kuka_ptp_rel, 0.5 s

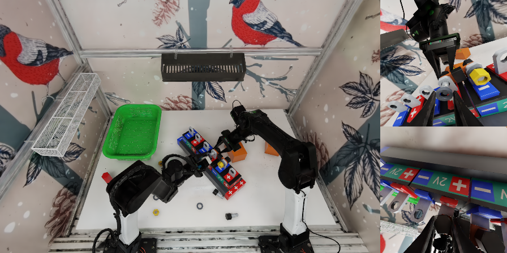R joints 20 118 104 -67 -40 72, 366 -65 140, -12 64 -76, -80 -52 -31, 26. L joints -38 107 31 75 15 32, 329 -12 145, 60 -80 -2, -69 -51 -51, 29. Camera -111 72 887, 64 -1 -77, -2 -100 0

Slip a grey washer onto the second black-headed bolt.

R: PTP_REL {A1 -0.10, A2 -0.04, A3 -0.06, A4 -0.07, A5 -0.01, A6 -0.13}
R: GRIP(0.2)
L: PTP_REL {A1 0.06, A2 0.04, A3 0.00, A4 0.00, A5 0.05, A6 0.00}
L: GRIP(0.0)
